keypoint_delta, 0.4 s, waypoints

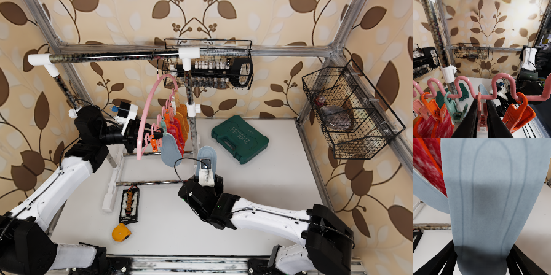R -8 698 388, -7 47 88, 100 3 6, 71. L -145 492 422, 100 1 6, 6 -2 -100, 14. Camera 887, 0 77 64, 100 0 0

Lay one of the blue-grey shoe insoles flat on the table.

R564504500507543474498536476 L499497496500500505501499492
